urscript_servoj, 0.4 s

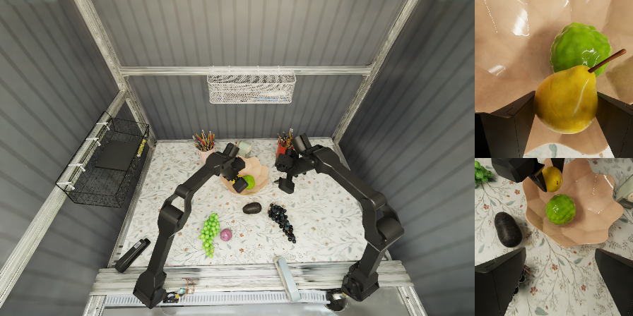R joints -31 108 102 -55 -20 -44, 394 -120 205, 26 50 -82, 94 -31 11, 67. L joints 22 136 122 -55 9 22, 452 58 89, 23 -33 -92, -82 -57 0, 47. Camera -69 56 898, 63 -1 -78, -3 -100 -1
servoj([-0.5405, 1.8922, 1.7730, -0.9525, -0.3508, -0.7629]) # right
rq_move(57) # right
servoj([0.3790, 2.3675, 2.1367, -0.9597, 0.1592, 0.3835]) # left
rq_move(115) # left

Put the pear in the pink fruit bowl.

rq_move(54) # right
servoj([0.4243, 2.3774, 2.1202, -0.9409, 0.1790, 0.4253]) # left
rq_move(171) # left
